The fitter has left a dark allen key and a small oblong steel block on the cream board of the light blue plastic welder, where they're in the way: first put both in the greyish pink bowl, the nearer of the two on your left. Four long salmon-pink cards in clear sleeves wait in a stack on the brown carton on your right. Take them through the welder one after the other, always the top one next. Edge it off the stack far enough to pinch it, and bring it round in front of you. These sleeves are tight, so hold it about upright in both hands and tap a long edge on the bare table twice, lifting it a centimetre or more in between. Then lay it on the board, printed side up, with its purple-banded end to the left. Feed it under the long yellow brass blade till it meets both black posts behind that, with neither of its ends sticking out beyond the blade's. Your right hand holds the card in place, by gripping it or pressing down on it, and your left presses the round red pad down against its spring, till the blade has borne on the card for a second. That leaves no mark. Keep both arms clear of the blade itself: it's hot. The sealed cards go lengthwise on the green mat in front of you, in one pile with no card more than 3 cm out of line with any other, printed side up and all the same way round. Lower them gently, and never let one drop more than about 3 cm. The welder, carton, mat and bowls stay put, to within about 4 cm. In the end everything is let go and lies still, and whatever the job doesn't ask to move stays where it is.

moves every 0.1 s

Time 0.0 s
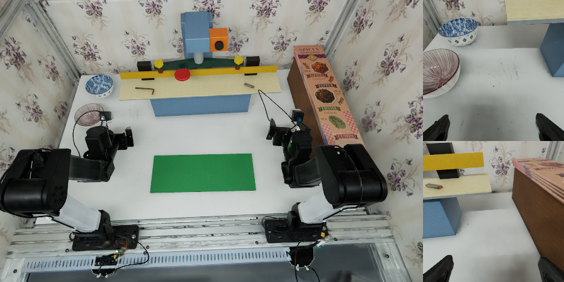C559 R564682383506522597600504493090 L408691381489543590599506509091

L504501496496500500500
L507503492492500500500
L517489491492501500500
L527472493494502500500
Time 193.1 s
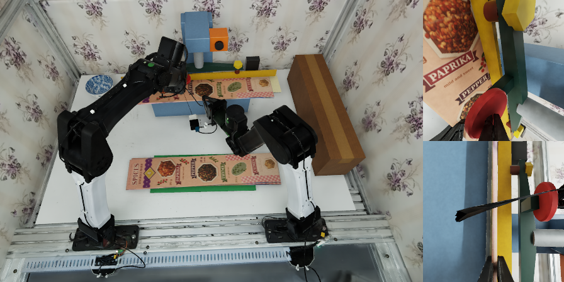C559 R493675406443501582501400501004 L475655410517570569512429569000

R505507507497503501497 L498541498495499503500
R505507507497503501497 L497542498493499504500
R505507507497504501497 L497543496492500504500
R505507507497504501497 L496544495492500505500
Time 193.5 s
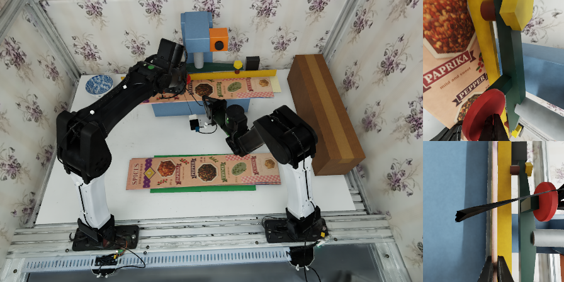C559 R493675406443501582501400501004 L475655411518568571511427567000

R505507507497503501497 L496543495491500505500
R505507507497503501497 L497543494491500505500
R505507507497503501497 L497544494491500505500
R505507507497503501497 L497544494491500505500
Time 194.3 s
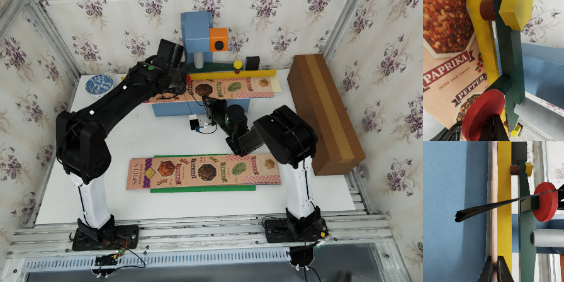C559 R493675406443501582501400501004 L476655411518568571511427567000

R505507507497503501497 L497515493490500505500
R505507507497503501497 L497518493491500505500
R505507507497504501497 L496527493491500505500
R505507507497504501498 L496530493491500505500
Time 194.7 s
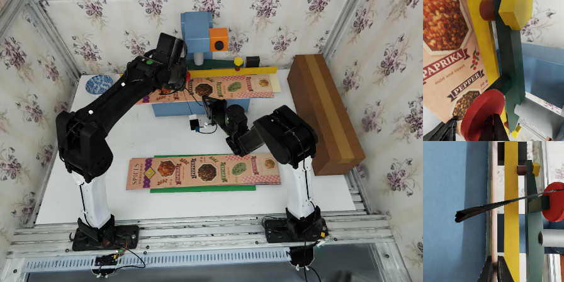C559 R493675406443501582501400501004 L476652411518568571512427567000

R505507507497503501498 L496530493491500505500
R505507507497503501497 L496530493491500505500
R505507507497503501497 L496529493492500504500
R505507507497504501498 L496524494493500504500
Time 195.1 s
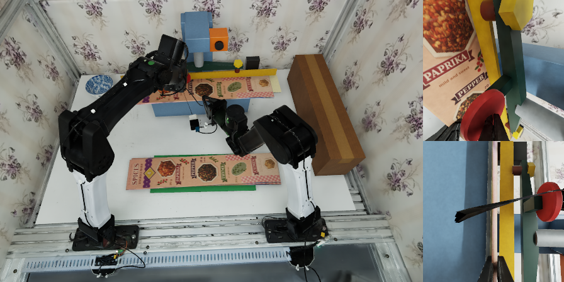C559 R493675406443501582501400501004 L476655411517570569512429569000

R505507507497504501498 L496519494494500503500
R505507507497504501498 L497515494495500503500
R505507507497504501497 L497513494496500502500
R505507507497504501498 L497512494496500502500
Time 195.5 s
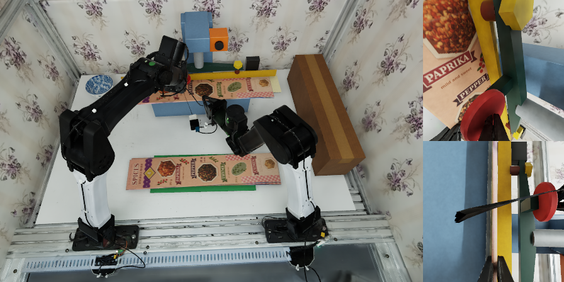C559 R493675406443501582501400501004 L476656411517571569513429569000

R505507507497504501497 L497512495496500502500
R505507507497504501497 L497512495496500502500
R505507507497504501497 L497511494496500502500
R505507507497504501497 L497512494496500502500
R505507507497504501497 L497512494496500502500
R505507507497504501498 L497512495496500502500
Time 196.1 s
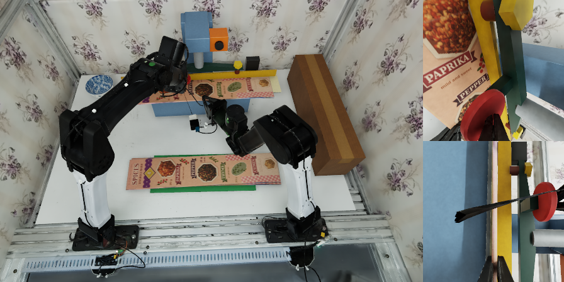C559 R493675406443501582501400501004 L476656411517570569512429569000

R505507507497504501498 L497512495496500502500
R505507507497504501498 L497511494496500502500
R505507507497504501497 L497512494496500502500
R505507507497504501497 L493497488492500504500
R505507507497504501498 L489483481488499506500
R505507507497504501498 L478467473488497505500
R505507507497504501498 L466455464490495503500
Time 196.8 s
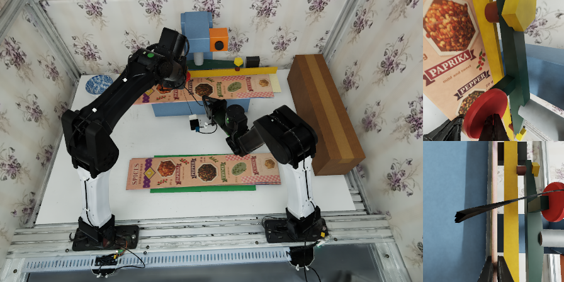C559 R493675406443501582501400501004 L475651409514575564515434574000

R505507507497504501498 L449463450491491501500
R505507507497504501498 L435467442493489499500
R506505502498504502497 L423469434494487499516
R507502497498505502498 L429459442502487496516
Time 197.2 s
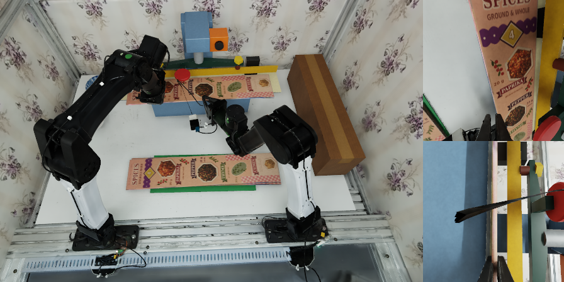C559 R493675406443501582501400501004 L453656388501590544511456589010

R509500483498506502498 L441452454508488494529
R511497469498506502498 L450455461510490494517
R513496449496507502498 L463458477513492494525
R510494436494505502497 L473461488514493494517
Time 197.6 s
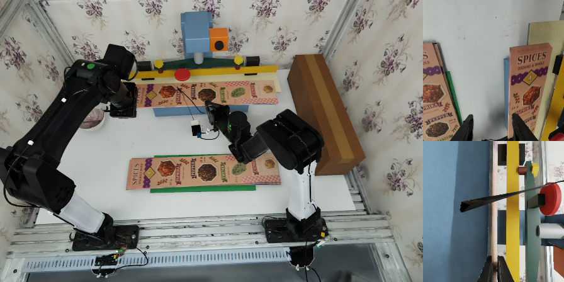C559 R495675397445503584500400503004 L436653372496592538500462592044

R509494427493504502497 L488462500516496494509
R511495425493504502497 L498462507517498495500
R513499426493506503497 L502462510517500495500
R514502428493507504497 L503462512518500495500
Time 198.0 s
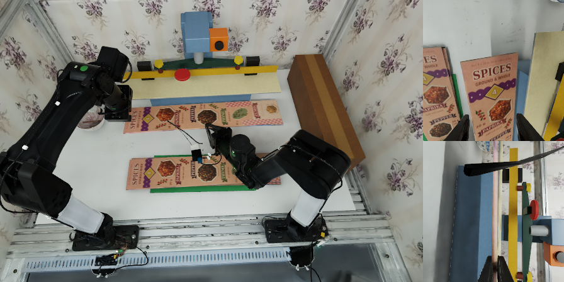C559 R496675371443511582498401512004 L434653370495593537498463593048

R513506433494509505497 L502462512518500495500
R514508437494511507497 L503461512518500495500
R513514443493511507497 L503463512517500495500
R514518447492510506497 L502469512515500496500
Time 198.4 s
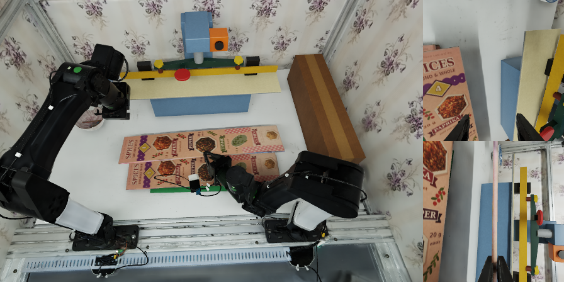C559 R494682347443518580497402520004 L434647371498590544497456590048

R512521455490508506497 L502479511511500497500
R509524460488506506497 L502489509506500499500
R508521477488506506497 L501497506
R508520491488505505497 L501499503
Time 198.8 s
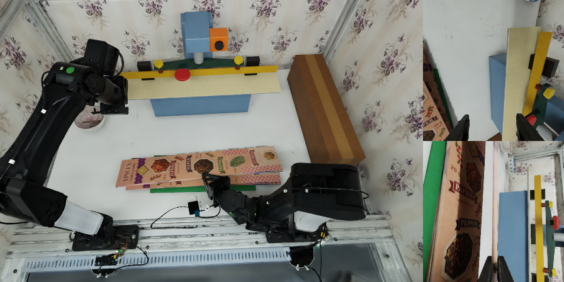C559 R493689333441526576497405530004 L434643373500586551496449586048

R510513501492506503497 L500502502
R508506503496505504497 L500504501
R505499501498503504497 L500504500
R504496501499503505497 L500504500
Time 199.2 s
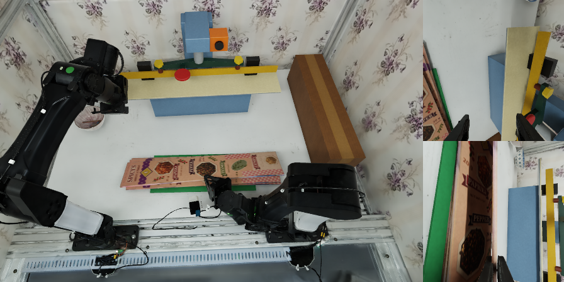C559 R495694333444533576496407537004 L434642373500586552496448585048

R503494501500502505497 L500504500
R503493501501502505497 L499503500
R503493501501502505497 L499502500
R503493501501502504497
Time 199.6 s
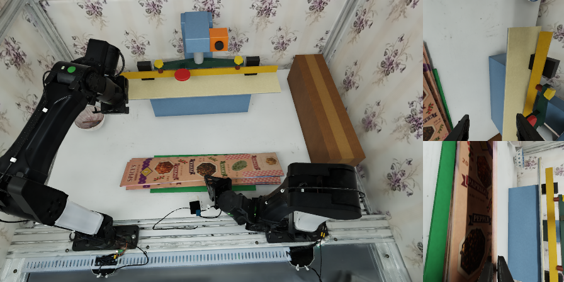C559 R495694333443532576498407538004 L434643374499586551496449586048

R502494501501502503497
R501494501501502503497
R501496501
R501498501
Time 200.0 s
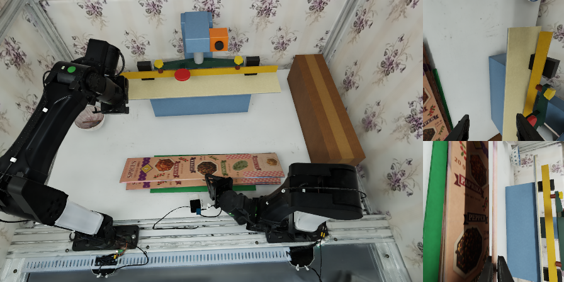C559 R496692333444530577501407537004 L434643374499586551496449586048

hold
hold
hold
R499501499500499501497
R498501499501499502497
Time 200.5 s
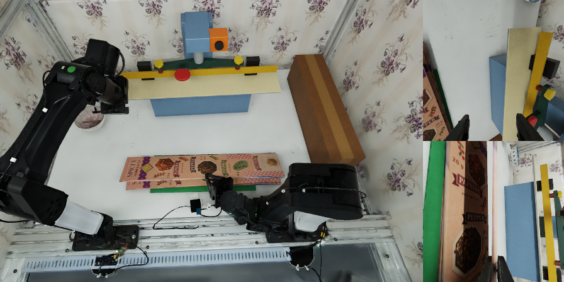C559 R496692333444529578503407537004 L434643374499586551496449586048

R499507499500499501497
R500514498499498499497
R502522497495498496508
R502526495492498495500
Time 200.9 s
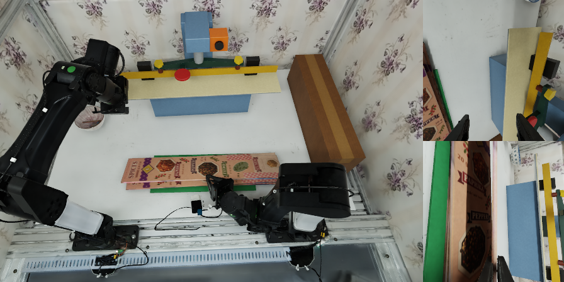C559 R496695333444530577502407537004 L434643374499586551496449586048

R501527493487497495514
R501531491482497494500
R500528493481497495500
R497520496481497497494
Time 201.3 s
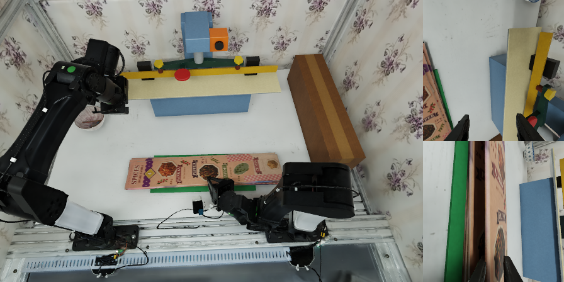C559 R497700332444539573500412547016 L434643374499586551496449586048

R495515499484497498500
R495513501486497498504
R496511501490497498508
R496508501493498498505
